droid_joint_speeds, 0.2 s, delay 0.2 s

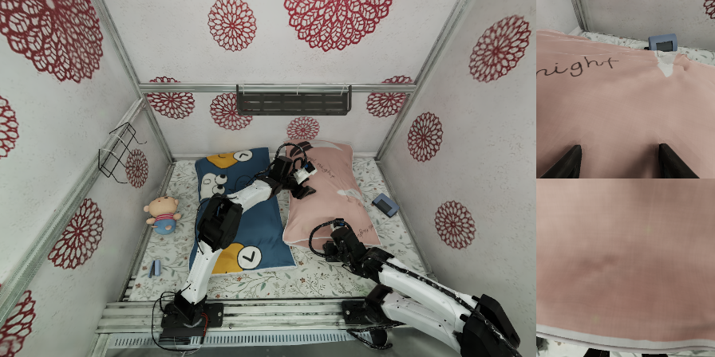R joints 38 53 23 -26 10 34, 209 -183 66, 57 20 -80, 7 -98 -19, 24. L joints -36 131 104 -6 32 20, 448 -130 149, 26 -85 -46, -96 -29 -1, 64. Camera -135 61 882, 65 -2 -76, -2 -100 1

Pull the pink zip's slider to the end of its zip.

[0.49, 0.60, 0.38, 0.07, 0.22, 0.38, 0.77, 0.00, -0.01, -0.02, 0.01, 0.00, 0.00, 0.31]
